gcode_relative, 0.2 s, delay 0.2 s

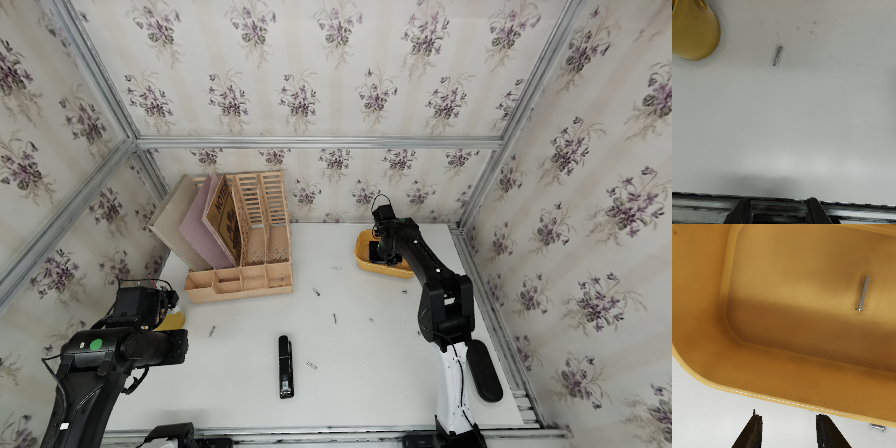R 497 -198 98, 27 2 -96, -6 -100 -4, 28. L 181 314 211, 33 3 -94, 7 -100 -1, 28. Camera -63 -26 883, 68 -3 -73, -2 -100 2

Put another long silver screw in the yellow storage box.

T1 G91 G1 X-21.5 Y19.1 Z-7.9 A-0.4 B1.6 C1.6 S28.5
